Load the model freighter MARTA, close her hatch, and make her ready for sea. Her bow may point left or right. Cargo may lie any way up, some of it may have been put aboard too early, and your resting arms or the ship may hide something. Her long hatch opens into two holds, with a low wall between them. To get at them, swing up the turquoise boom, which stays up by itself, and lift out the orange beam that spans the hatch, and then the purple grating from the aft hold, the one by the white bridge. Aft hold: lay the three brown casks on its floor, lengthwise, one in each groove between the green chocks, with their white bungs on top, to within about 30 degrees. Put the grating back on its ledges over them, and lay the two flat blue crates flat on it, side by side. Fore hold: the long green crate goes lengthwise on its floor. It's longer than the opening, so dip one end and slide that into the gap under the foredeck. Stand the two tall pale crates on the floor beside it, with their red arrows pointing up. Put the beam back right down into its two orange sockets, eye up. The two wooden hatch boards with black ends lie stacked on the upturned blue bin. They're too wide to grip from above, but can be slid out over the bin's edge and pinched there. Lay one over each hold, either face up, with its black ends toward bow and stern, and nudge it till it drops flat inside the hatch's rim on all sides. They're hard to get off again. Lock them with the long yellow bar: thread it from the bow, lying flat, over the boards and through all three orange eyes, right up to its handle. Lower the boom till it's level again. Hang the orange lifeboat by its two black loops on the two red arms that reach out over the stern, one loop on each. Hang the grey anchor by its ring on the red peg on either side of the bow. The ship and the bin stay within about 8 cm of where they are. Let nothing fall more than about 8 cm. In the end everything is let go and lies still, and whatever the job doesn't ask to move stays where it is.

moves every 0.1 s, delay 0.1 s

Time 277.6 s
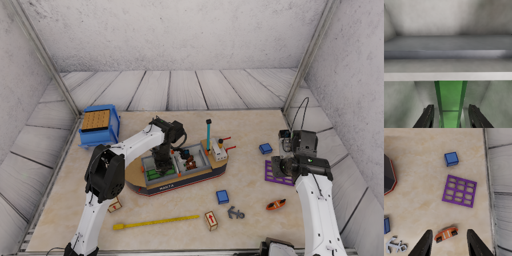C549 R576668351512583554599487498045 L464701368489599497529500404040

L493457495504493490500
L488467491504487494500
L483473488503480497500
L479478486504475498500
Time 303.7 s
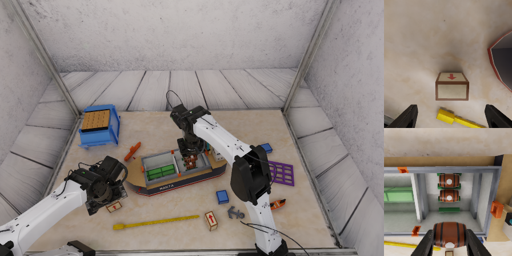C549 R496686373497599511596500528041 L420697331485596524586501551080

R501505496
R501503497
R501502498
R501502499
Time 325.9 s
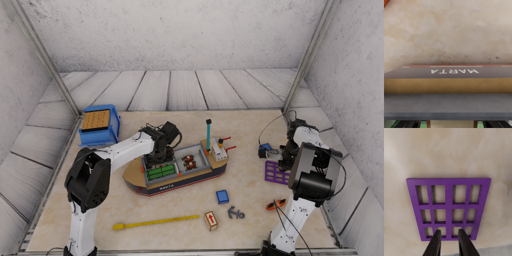C549 R594709371501600502525497597023 L463702376492596526596500528069

R500520501 L499469498
R500517499 L499474498
R500516499 L500476499
R500515500 L500476499
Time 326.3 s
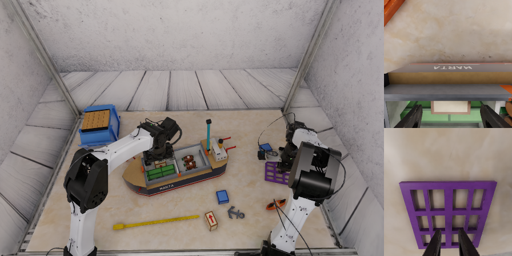C549 R594711371502600503525497597023 L462698376491596525596501528069

R500515499497500501500 L500475500
R500516499497500501500 L501475501503500498500
R500516498497500501500 L501478500503500498500
R500516498497500501500 L501480500503500498500
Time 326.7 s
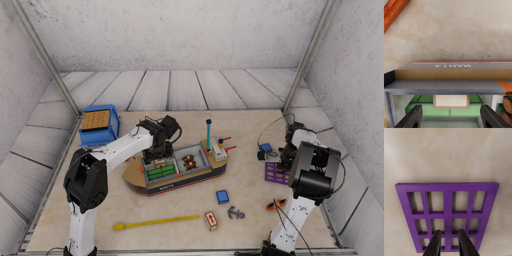C549 R594713371502600503525497597023 L462696376491596525596501528069

R500514498497500501500 L501482501503500498500
R500512499497500501500 L501482501503500498500
R500511498 L502483502503500498500
R500511498 L502483502503500498500
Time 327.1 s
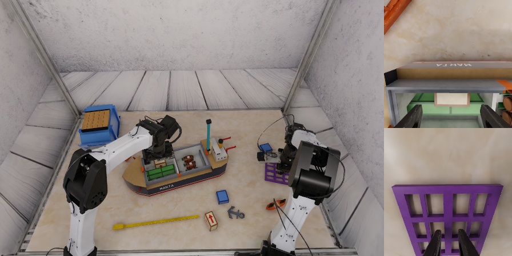C549 R594714371501600502525497597023 L462695375491596525596502528069

R500511498 L502484502503500498500
R500509499 L501490500
R500505499 L500497499
L500502499
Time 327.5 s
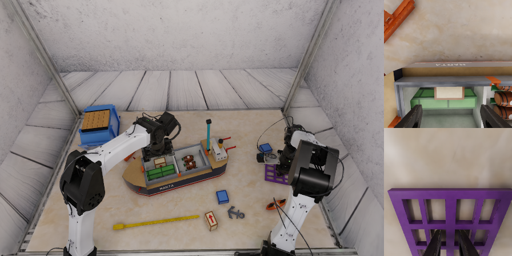C549 R594716370501600500525500597023 L462690376493596528596498528069

L500503499
L500503500
L500503500
L500503500
L500503500
L500503500
L500503500
L500503500
R500501500500500500476 L500503500
R500500500500500500476 L499503500
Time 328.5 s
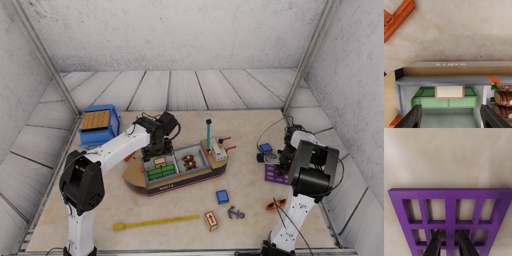C549 R594716371501600501525499597009 L462690376493596528596499528069

R499500499499500500491 L500503499
R499500498499500500491 L500503499
R499500498499500500491 L499503499
R499496498 L499503500
R499491498 L499503499
R499482498 L500503499
R499473498 L499503499
R500473501 L499502500
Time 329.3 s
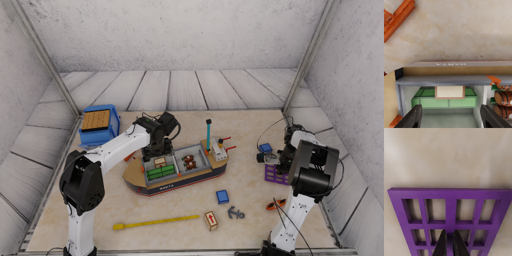C549 R593715370500600498525502597009 L462690376493596528596499528069

R501475503 L499502500
R501480503
R501481504503500499491
R502482505504500499491
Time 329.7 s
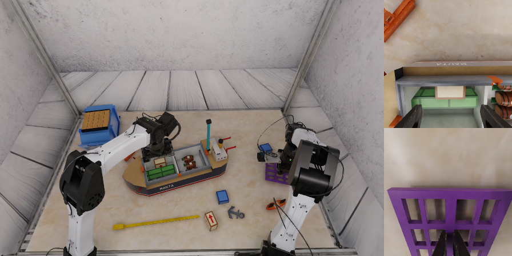C549 R593713369499600496525504597009 L462691376493596528596499528069

R502482506505500498491
R502483506505500498491
R502483506505500498491
R502484506504500498491
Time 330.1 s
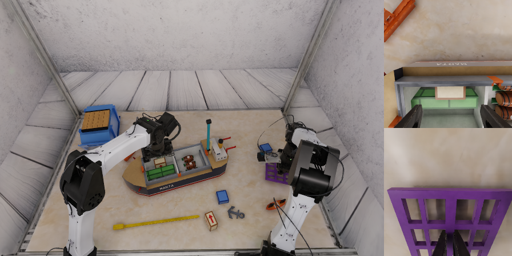C549 R593712369499600497525503597009 L462691376493596527596499528069

R502487505503500499491
R501493503
hold
hold
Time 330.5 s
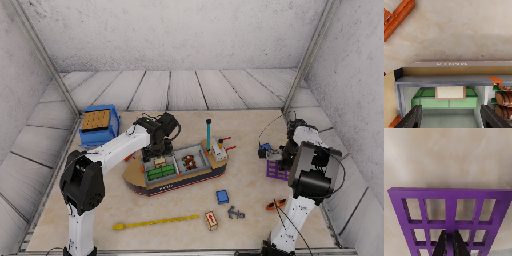C549 R594709371501600500525500597009 L462691376493596527596499528069

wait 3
R489491495 L495498498
R479482491500499500491 L489496496501499499500
R470473486 L483494494502498498500
R473478486 L486488496503498497500
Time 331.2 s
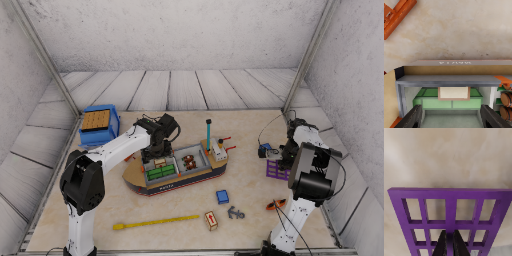C549 R591703369501600502524498597009 L459695373490597524596503529069

R471481484498499500491 L487478499506499495500
R471484481497499501491 L489475500507499494500
R467481478496499501491 L485478497506499494500
R474485483 L489481498505499495500
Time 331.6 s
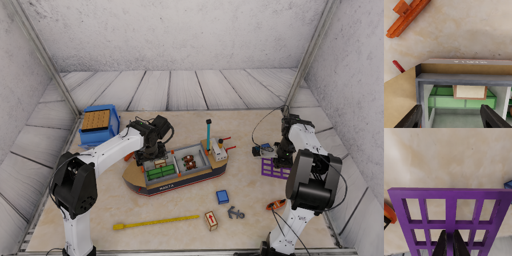C549 R582695366501600503520497598009 L454692372491596526595501532069

R475484482497500500491 L490482498505499495500
R473484481497501500491 L490483497505500495500
R468480479497500500491 L486483495505499495500
R475485482 L490482497505500495500
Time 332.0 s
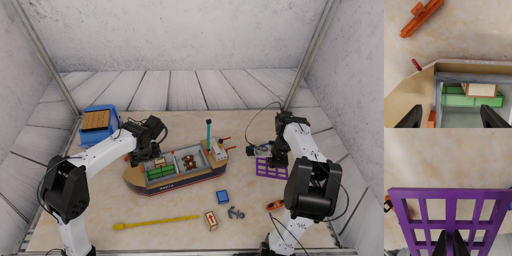C549 R574688362502600504518496598009 L449691370491596527594500534069

R476485482497501500491 L490482498506500494500
R475484482497501500491 L490483497506500494500
R469478481498500499491 L486484494505499494500
R476481486 L491483497505500494500
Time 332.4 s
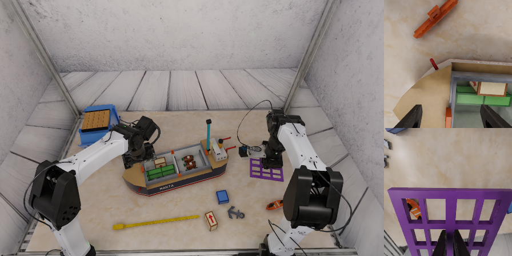C549 R565682357502600502516498599009 L444689368491595529593498536069

R477479487500501499491 L492483497505500494500
R476479486500501499491 L491484496505500494500
R471476484 L487485494505500495500
R477481488 L492485496505501495500
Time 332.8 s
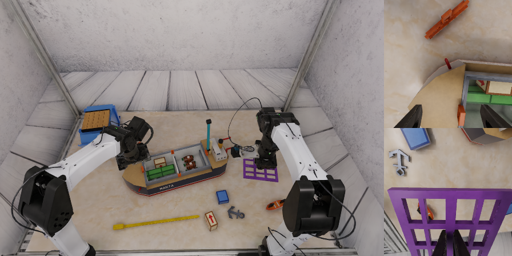C549 R557675353502600503513497599009 L439687366491595530592496538069

R478480488500501500491 L492484497506501495500
R475481488500501499491 L491485497506500495500
R469477487501500499491 L487485495506500494500
R476482489 L492485497505500494500
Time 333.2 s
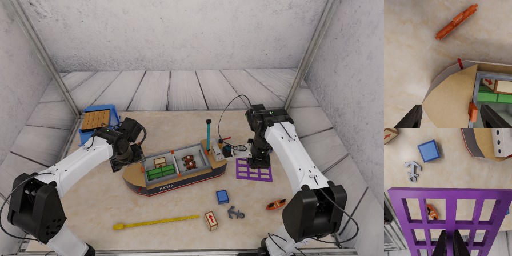C549 R548668349502600505510495599009 L434685364491594532592495540069

R477483489503501500491 L492485497506501495500
R473484490504501501491 L492486496506501495500
R466482491506500501491 L487486494506500495500
R459484494506498502491 L485483494506500495500
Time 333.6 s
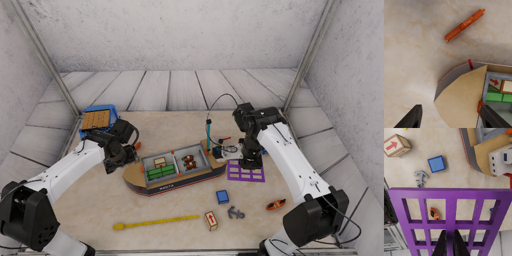C549 R539662346501600509506491599009 L429684362492594534591493542069

R459488496504498501491 L486483495507500495500
R459492499502498500491 L487484495507501496500
R457498503501498499491 L487486494506501496500
R457504505499498498491 L487486495506501496500
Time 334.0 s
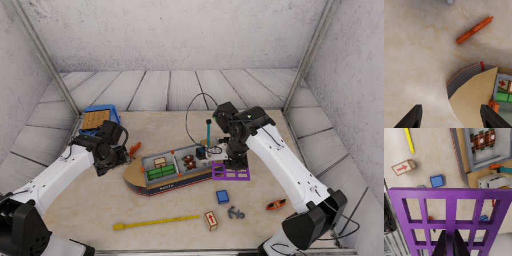C549 R525657344497599516499484599009 L423681360491593536590491544069

R457506505499497498491 L487486495507501496500
R469506504 L493487497506501496500
R469506504500498498491 L493487497506501496500
R465506506501496499491 L491487497506501496500
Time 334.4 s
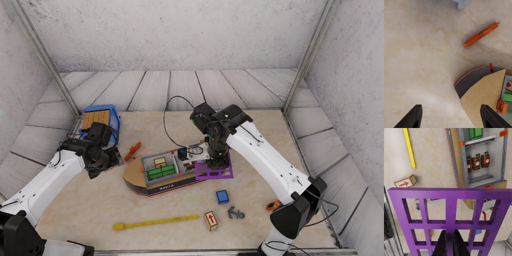C549 R513657345496599516494484598009 L418680358491592538589490545069

R456506508502494500491 L487487495507501497500
R467508507501496499491 L492487497507502497500
R470513514501496499491 L493487497507502497500
R469518522501495499491 L491487498507502497500
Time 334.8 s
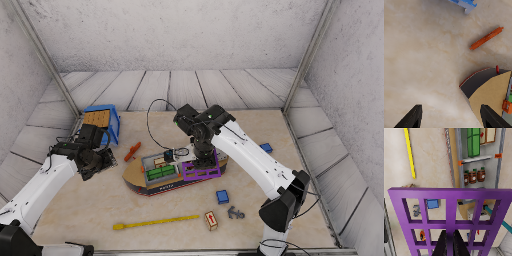C549 R503658346495598517487483598009 L413678355490591540588488547069

R464521527502493499491 L487487496507501497500
R468529532502492499491 L486485496508501497500
R475533535502492499491 L488485496508501497500
R481534538502493500491 L488486496507502498500
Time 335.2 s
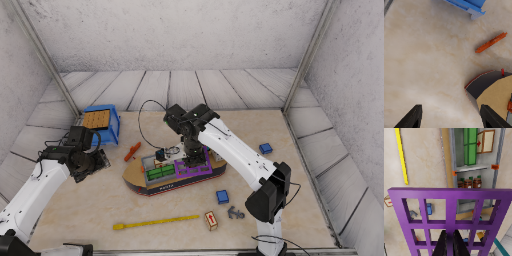C549 R495664352497599516481484597009 L406676353489590543586487549069

R485527531502495501491 L494489498506503498500
R489529534503496501491 L493489498506503498500
R491531535503495501491 L491489496507502498500
R493539538502495501491 L487487495507501498500
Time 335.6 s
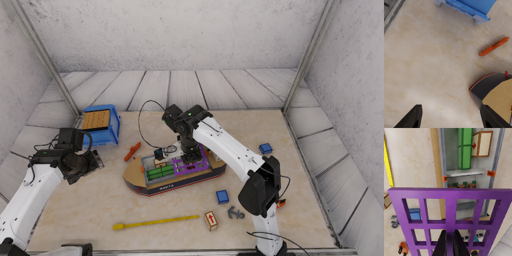C549 R494670360496598518477482596009 L402675351488589544585486550069

R495545539500496500491 L487486495508501499500
R495544536500496500491 L490486496508502499500
R494538532500496501491 L493488497507503499500
R494532526500496501491 L495489498507503499500
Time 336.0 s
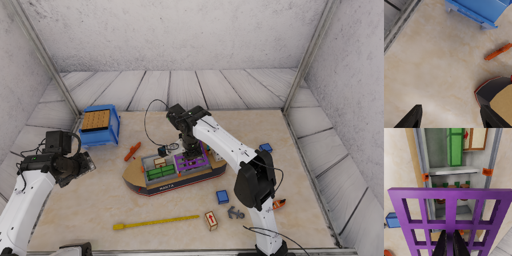C549 R495680370497598518474482595009 L396673349486587547584485552069

R494528521500496501491 L497490500506503499500
R494524517500497501491 L496490499506503499500
R494520513 L495489500506502499500
R494518511 L495488499507502499500
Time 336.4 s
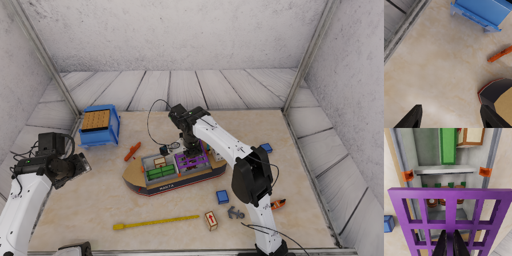C549 R495684375496598518472481594009 L393672348485587548584485553069

R495518509 L497489499507502499500
R495519509 L497489499507502499500
R495519509 L497490500506502499500
R495518509 L498490501506502499500
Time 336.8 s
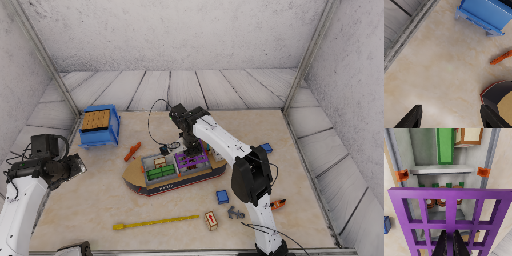C549 R495685376496598519472481594009 L390671346483586549583485554069

R495517508 L501491502506503499500
R495516507 L503491502506503499500
R495515506 L504491503506503499500
R495514506 L504491503506503499500
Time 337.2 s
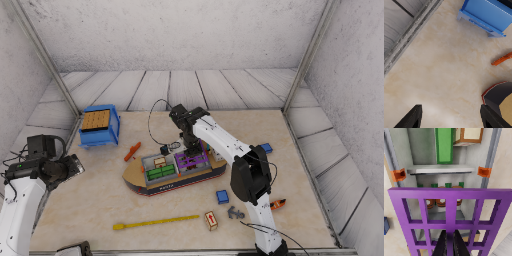C549 R495686376496598518472481594009 L389671346483586549583485554069

R496513505 L504491503506503499500
R497509503 L504492503506503499500
R499504501 L503492504505503499500
L502495504504502499500
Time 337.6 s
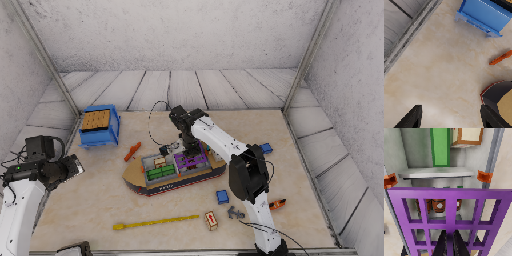C549 R493689378495598518472481594009 L390670346485584552583483552069

L501497504
L501498503
L500499502
hold
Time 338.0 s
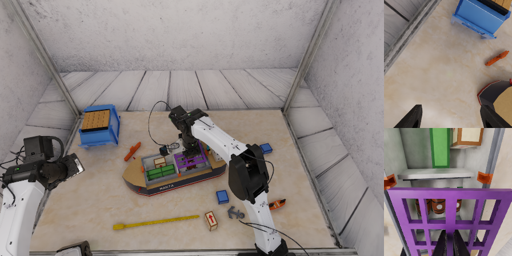C549 R493690378495598518471482594009 L390669347486583554584481551069

hold
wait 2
R499506500
R499512501501500501491
R499516501
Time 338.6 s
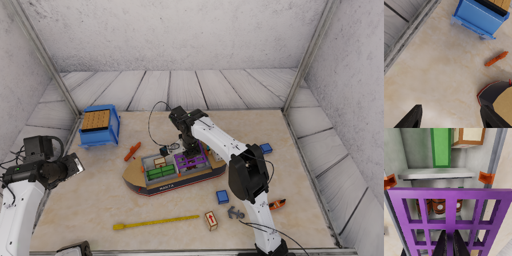C549 R494692377496599517471483594009 L390669347486583554584481551069

R499514501501500501491
R497505504503500502491
R496500504503500502491
R499498502503500502491
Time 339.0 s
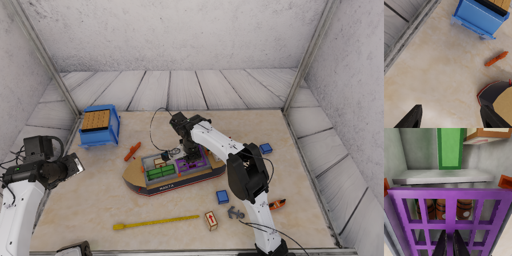C549 R494698377497599515471485594009 L390669347486583554584481551069

R502496501502500502491
R504495500
R506491500503500502491
R507491499503499501491
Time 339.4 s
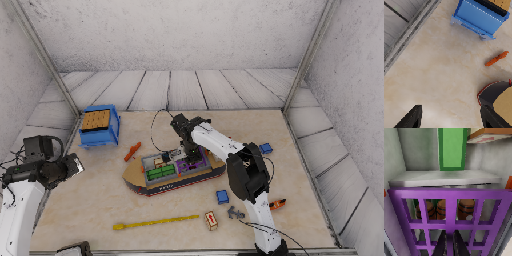C549 R495699376495599515472484595009 L390669347486583554584481551069

R508491498
R506490498
R505489497
R505491498
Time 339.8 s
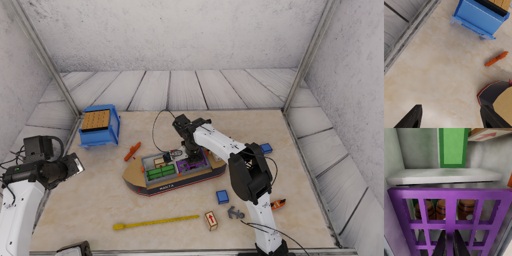C549 R495700377494599516471483594009 L390669347486583554584481551069

R504493499
R504495499
R504497500502500499491
R504500499
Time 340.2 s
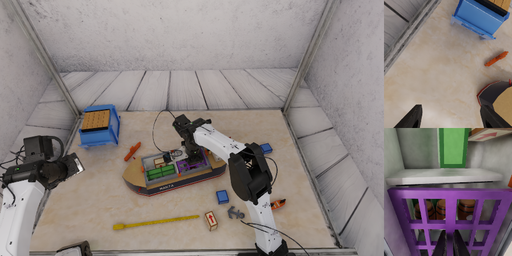C549 R495701377494599516471483594009 L390669347486583554584481551069

R504503499
R506502494499500498491
R508502490497500497491
R509503489496500496491
